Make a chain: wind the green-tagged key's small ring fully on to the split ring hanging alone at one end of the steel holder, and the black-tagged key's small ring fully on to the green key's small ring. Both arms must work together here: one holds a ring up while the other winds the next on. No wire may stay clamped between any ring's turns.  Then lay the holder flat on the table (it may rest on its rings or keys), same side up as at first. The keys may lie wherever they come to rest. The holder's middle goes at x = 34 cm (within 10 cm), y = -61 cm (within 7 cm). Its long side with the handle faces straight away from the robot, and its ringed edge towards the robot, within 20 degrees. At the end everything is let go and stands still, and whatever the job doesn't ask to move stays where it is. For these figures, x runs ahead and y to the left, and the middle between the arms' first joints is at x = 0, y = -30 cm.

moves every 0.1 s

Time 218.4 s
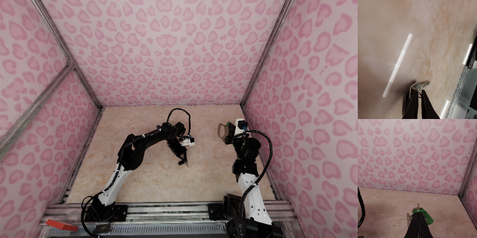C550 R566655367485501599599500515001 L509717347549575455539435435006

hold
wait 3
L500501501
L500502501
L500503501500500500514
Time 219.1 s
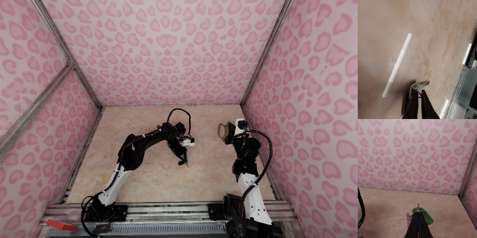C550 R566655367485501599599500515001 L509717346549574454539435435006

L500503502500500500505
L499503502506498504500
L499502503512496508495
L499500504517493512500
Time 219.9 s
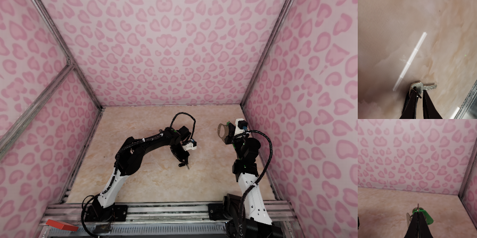C550 R566655367485501599599500515001 L510718343537588471551455427009

L495495517526488517500
L495495518526488516500
L493494518526487516500
L493494518526487516500
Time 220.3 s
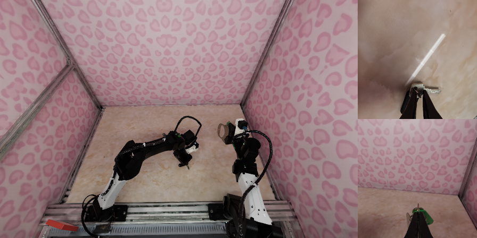C550 R566655367485501599599500515001 L510718342524597490560478423009

L493493518527487516500
L492492517527487516500
L492491518527486516500
L493490518521488511500
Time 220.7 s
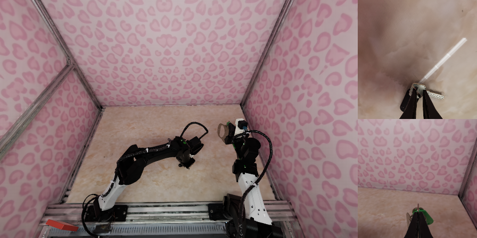C550 R566655367485501599599500515001 L510718342511599509566499424009

L493490518515490507500
L495491520511492503500
L496492519509493502500
L498493517509494501500
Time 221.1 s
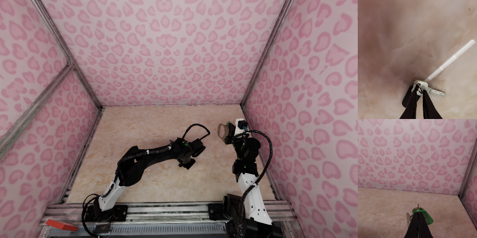C550 R566655367485501599599500515001 L509717342505599516568508427009

L498493517508495500500
L499495514507496500500
L500495510505497500500
L501496508504498499500
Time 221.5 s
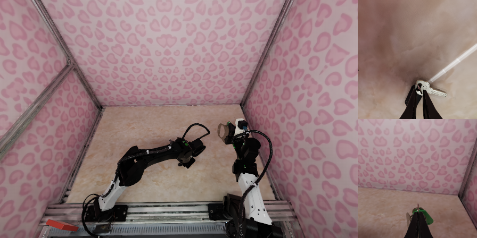C550 R566655367485501599599500515001 L509717344503598521570513430009

L501497505
L500499503
hold
hold
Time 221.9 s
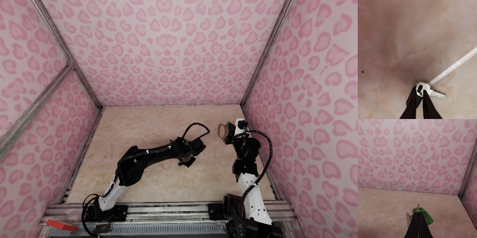C550 R566655367485501599599500515001 L509716346504597523571513431009

hold
L499500498
L499500497
L499500498
L500499498
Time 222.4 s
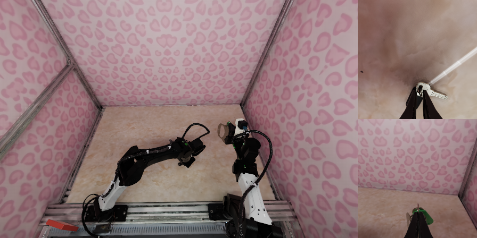C550 R566655367485501599599500515001 L509717346503597523571514431009

L501498499
L501498499
L501497499
L501498499
L501498499
L501498499
L501498499
L500498499507497497500
L500498499514494494500
L500496501521491492500
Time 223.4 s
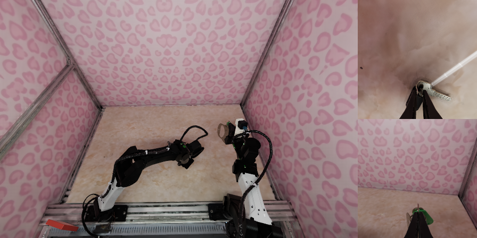C550 R566655367485501599599500515001 L506718344504596528573516434009

L506492504526490489500
L510492508528489487500
L511491512530487486500
L511490513530486485500
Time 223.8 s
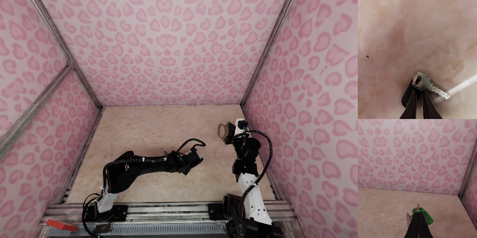C550 R566655367485501599599500515001 L505719342508587549579525443009

L510490513530486485500
L509490512530486485500
L507491511530486485500
L506491510523489488500
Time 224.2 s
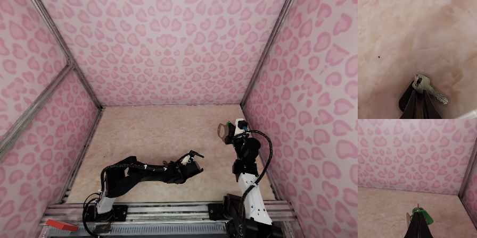C550 R566655367485501599599500515001 L506719342510570570586529458009

L505491510515492491500
L505492510509494493500
L503495508506495496500
L501498505505496498500
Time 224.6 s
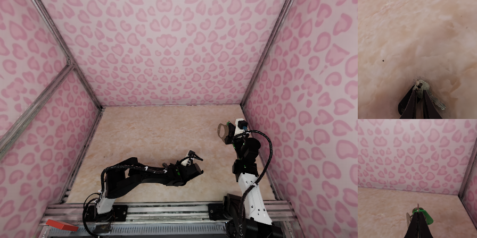C550 R566655367485501599599500515001 L508717343512565575589527463009

L500499505504497499500
L500501503503498499500
L500503502
L500504500
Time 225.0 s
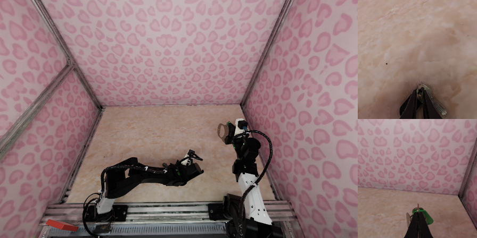C550 R566655367485501599599500515001 L508716345511562578590526466009

L499506499
L499506499
L499503499
L500501499
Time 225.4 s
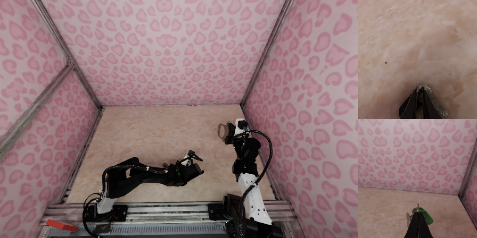C550 R566655367485501599599500515001 L508717345510562578590527467009

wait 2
L500500499493499502500
L500500500485497503500
L501500500479495503500
L500502499474494503500
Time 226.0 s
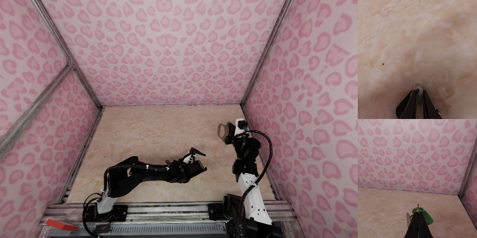C550 R566655367485501599599500515001 L511714345509569572591524467009

L492508497471494506500
L489512494469494508500
L488513490469495508500
L488511488468495508500
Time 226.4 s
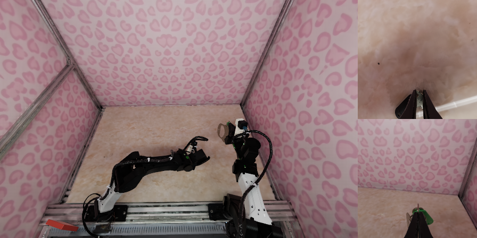C550 R566655367485501599599500515001 L512714348502584555593519468009

L488509487468494507500
L488507488468494507500
L487507487468494507500
L486506485467494508500
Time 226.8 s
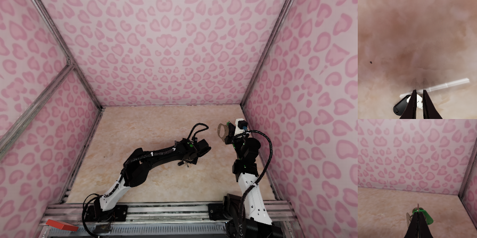C550 R566655367485501599599500515001 L513715350497594533594514469009

L485505483467494508500
L484504482466494508500
L481503479473495508500
L479502477480497507500
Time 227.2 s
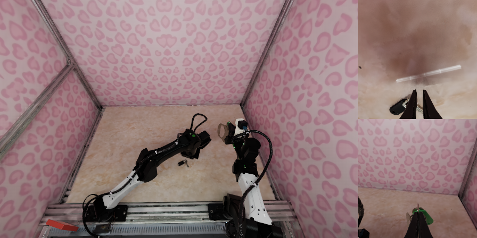C550 R566655367485501599599500515001 L514717352494599513595509472009

L477500475484499508500
L485497481489499505500
L491494487492499502500
L492497489493499502500
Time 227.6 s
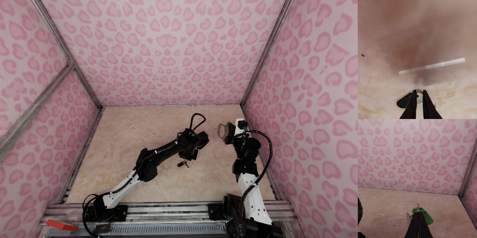C550 R566655367485501599599500515001 L510717348490599505595511472009

L493498491494499501500
L496498494496500501500
L498498497
L499497499
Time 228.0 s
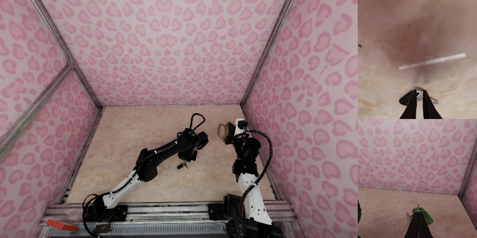C550 R566655367485501599599500515001 L509716346489599501595511471009

hold
hold
hold
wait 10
L499496498506500498500
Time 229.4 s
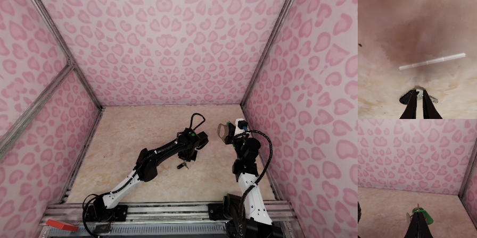C550 R566655367485501599599500515001 L509717346488599501595512471009

L498491495510501497500
L497485494515501495500
L500500500500500500500
L500500500500500500500
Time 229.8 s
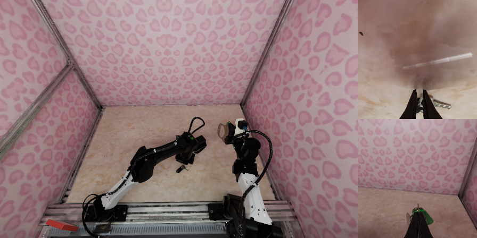C550 R566655367485501599599500515001 L507718344486599504594514470009

L508505506
L494509497497499503500
L493503496497499502500
L494501496497499502500
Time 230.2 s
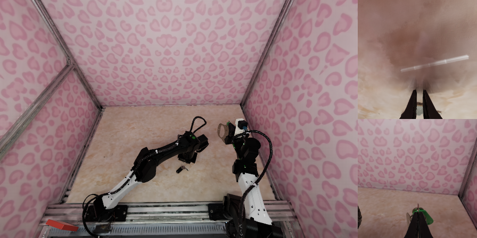C550 R566655367485501599599500515001 L509719345487599504594513470009

L494501496497499502500
L494501496497499502500
L495501497
L497501497
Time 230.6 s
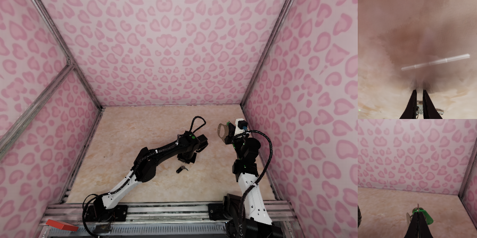C550 R566655367485501599599500515001 L508719345486599502594514470009

L498501498
L499501498
hold
hold
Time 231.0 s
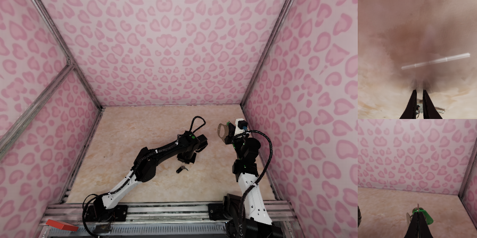C550 R566655367485501599599500515001 L507719344485599501594514470009

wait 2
L500496500
L500491500
L501483501
L502477502
L501477500502500498500
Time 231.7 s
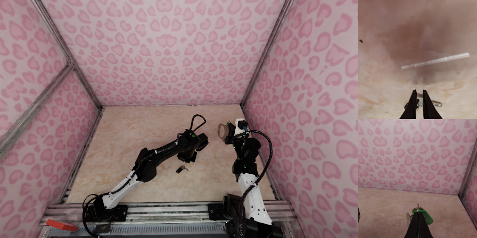C550 R566655367485501599599500515001 L508716344486599502594514470009

L497480496503500499500
L496485492504500499500
L501478495508500495500
L507470498513500490500
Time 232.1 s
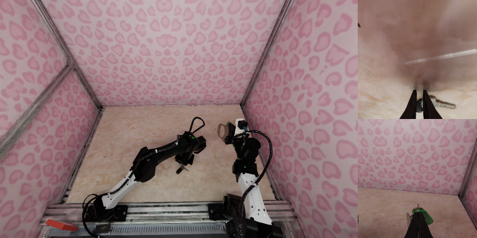C550 R566655367485501599599500515001 L503718341480598498593519470009

L511470498515501489500
L513473497517501488500
L514477498518501488500
L512478499518500488500
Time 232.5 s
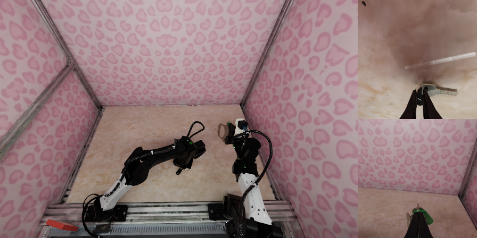C550 R566655367485501599599500515001 L501716336482598505593518469009

L513477501518499488500
L514476503517499488500
L513476504516499489500
L512477503515499489500
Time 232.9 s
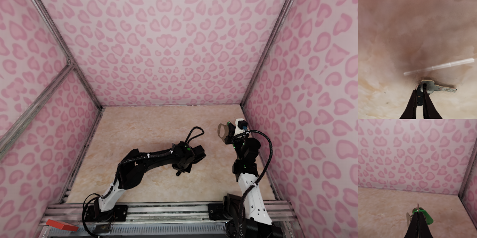C550 R566655367485501599599500515001 L501716333487598515594517470009

L511477503514499490500
L511477502514500490500
L512477504512500491500
L512477506510499491500
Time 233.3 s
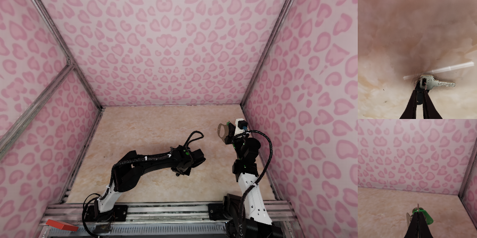C550 R566655367485501599599500515001 L501716331489597521594517470009

L512477509509499492500
L510478508508499493500
L509478508508499493500
L509478507507499493500
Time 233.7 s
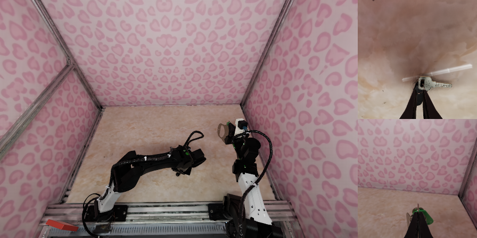C550 R566655367485501599599500515001 L502714332491597524595516471009

L508481506506499494500
L506488503504500496500
L503496501
hold
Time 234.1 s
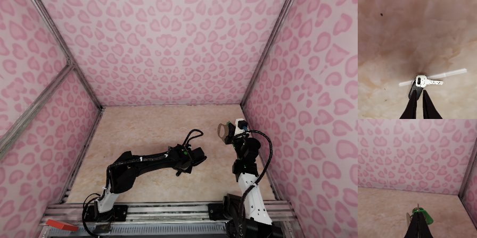C550 R566655367485501599599500515001 L503710333496596528595512472009

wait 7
L500500500
hold
hold
hold
hold
hold
hold
L499500499499494495500
L498501499497488490500
L497502498496483485500
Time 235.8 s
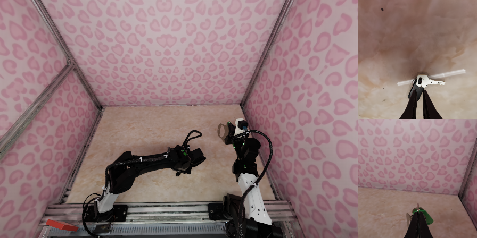C550 R566655367485501599599500515001 L502712332496596527597511477009

L500498497496480481500
L503496500496479478500
L506495500496478477500
L507497500495478477500
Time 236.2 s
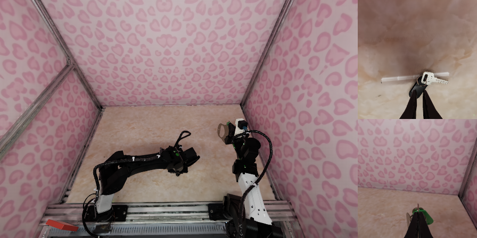C550 R566655367485501599599500515001 L499712331504597524600497493009

L507498500495478477500
L508498500495478477500
L508497500495478476500
L509495501496478476500
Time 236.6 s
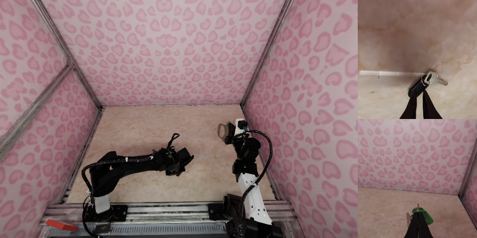C550 R566655367485501599599500515001 L497714329516596522596479517009

L509495501496478476500
L509494502496478476500
L509494502496478476500
L509494503495478476500
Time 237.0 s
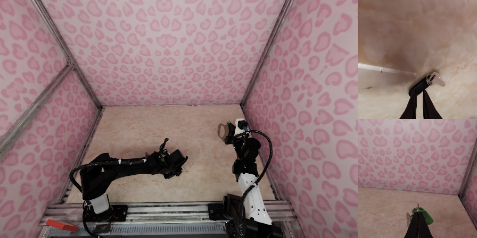C550 R566655367485501599599500515001 L496715328527593524586465538009

L510493503496479475500
L510493503496479475500
L509493503496479475500
L511491505497484480500
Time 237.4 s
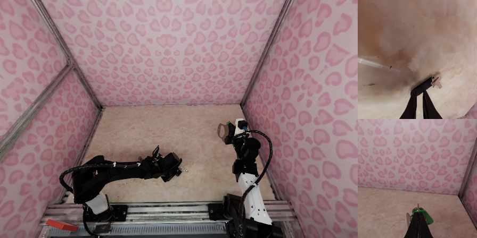C550 R566655367485501599599500515001 L495716327536589527571455554009

L513489506499490485500
L514489506500495489500
L511491504500498491500
L508492503500499493500
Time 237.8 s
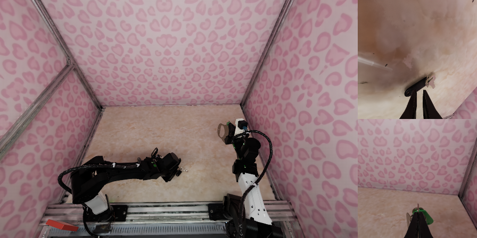C550 R566655367485501599599500515001 L496715328541586529563450560009

L507493502500500494500
L505494502500500495500
L503497501500500497500
L502499500
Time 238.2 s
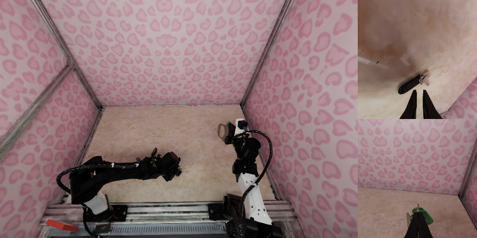C550 R566655367485501599599500515001 L498713329545584530560447560009

hold
hold
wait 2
L500503502498500497500
L502505504496499494500
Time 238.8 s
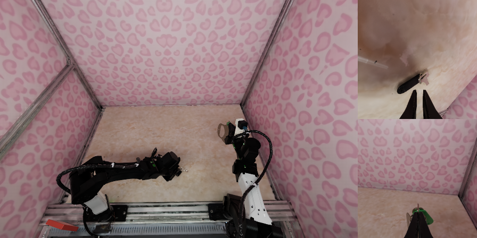C550 R566655367485501599599500515001 L498714329546584529559447561009

L502505504496499493500
L504505504495499492500
L506506504495499490500
L506506504495499491500
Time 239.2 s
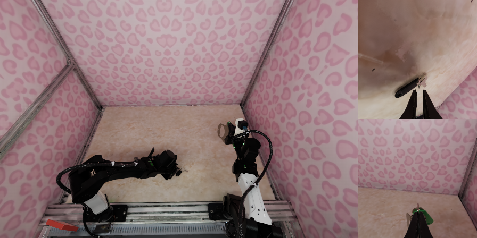C550 R566655367485501599599500515001 L498714331552581527553444564009

L505506502496499494500
L506505500497500497500
L504507499
L502508499
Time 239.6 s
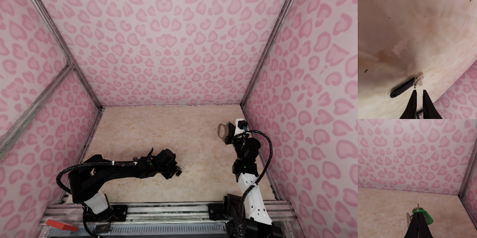C550 R566655367485501599599500515001 L499714331556579526550443565009

L501509499
L500508499
L500504500
hold
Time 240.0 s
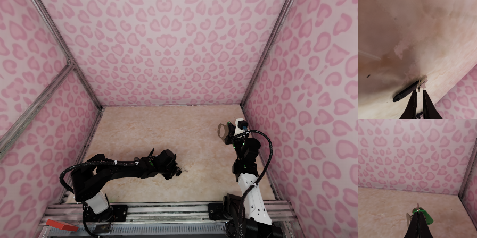C550 R566655367485501599599500515001 L499716331555580525551445566009

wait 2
L501501501
L502503502
L503504502
L504503503
L504499503
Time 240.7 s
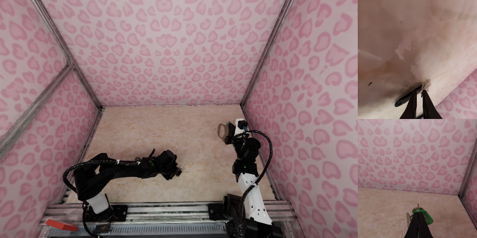C550 R566655367485501599599500515001 L499718331554580524551446567009

L504497502
L504496502
L503496502
L503496502
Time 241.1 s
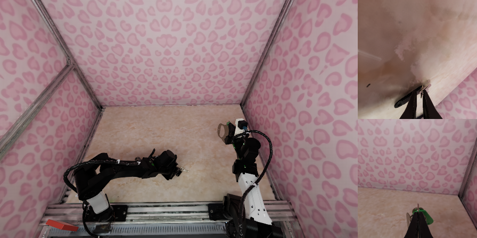C550 R566655367485501599599500515001 L499718331555580524551445566009

L503496502
L502497502
L501498501
hold
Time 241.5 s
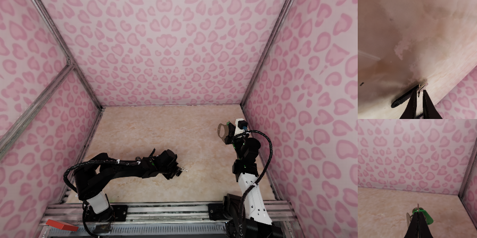C550 R566655367485501599599500515001 L500717332555580525550445566009

hold
L500499500500500500495
L499499500500500500495
hold
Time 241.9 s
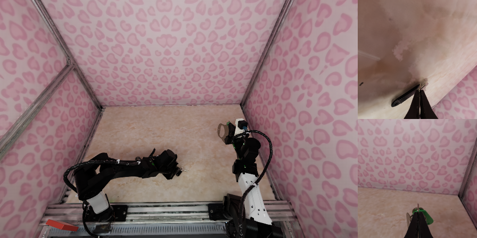C550 R566655367485501599599500515001 L500717332555580525550444566003

hold
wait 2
L499489500
L499479500
L499469500507505503500
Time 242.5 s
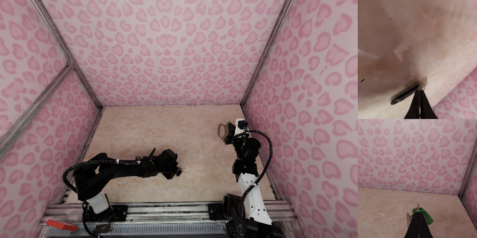C550 R566655367485501599599500515001 L500716332555580524551445566002

L498462500514510504500
L496463499519515507500
L494467500522517510500
L494469499523518511500
